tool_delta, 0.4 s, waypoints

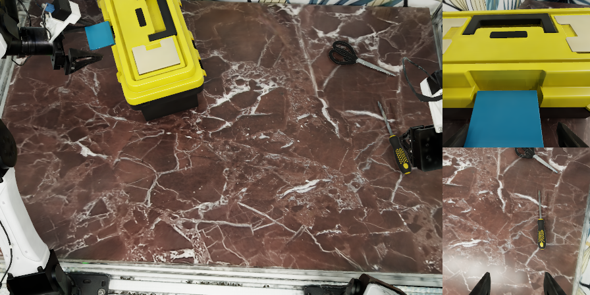R 339 641 247, -8 87 48, 98 -1 18, 52. L -288 742 514, 85 44 29, 31 2 -95, 81. Camera 891, -1 94 34, 100 1 0

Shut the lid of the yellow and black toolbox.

R500500500 L510503479503497497501
